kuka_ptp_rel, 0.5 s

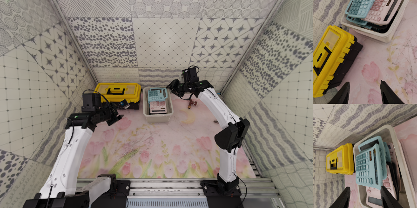R joints 23 122 129 -47 -16 50, 513 -37 276, 56 55 -62, -10 -70 -71, 49. L joints 3 70 75 -53 19 60, 326 264 274, 64 -32 -69, -74 -51 -45, 49. Camera -44 60 799, 63 0 -77, 0 -100 0

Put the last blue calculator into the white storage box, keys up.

R: PTP_REL {A1 -0.14, A2 1.22, A3 3.83, A4 -1.31, A5 -0.30, A6 -0.39}
R: GRIP(49.8)
L: GRIP(49.7)
